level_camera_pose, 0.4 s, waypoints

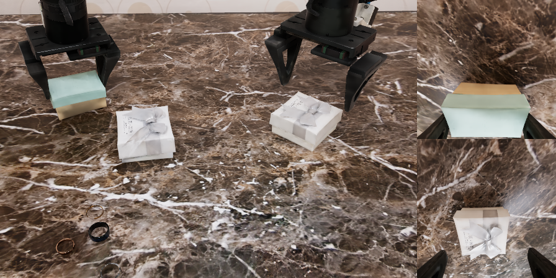R 146 320 484, 0 100 -2, 75 -1 -66, 95. L -206 354 546, -12 99 8, 87 7 48, 80. Camera 397, 0 65 76, 100 1 0
R537580371500600498575499434095 L449588387488599508587507548080

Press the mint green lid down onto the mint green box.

L448591387502600503588497547078
